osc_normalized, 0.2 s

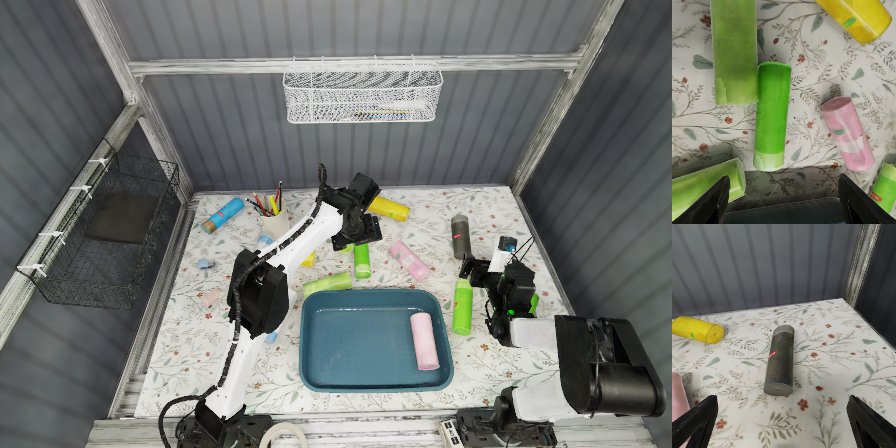R 377 -336 129, 96 -9 -28, -11 -99 -7, 97. L 433 -12 137, 30 -23 -92, 8 -96 27, 78. Camera -123 50 893, 63 0 -78, -2 -100 -2

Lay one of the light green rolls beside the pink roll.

[0.000, 0.000, 0.000, 0.000, 0.000, 0.000, -1.00, 0.134, 0.078, -0.022, 0.004, -0.039, 0.014, -0.61]
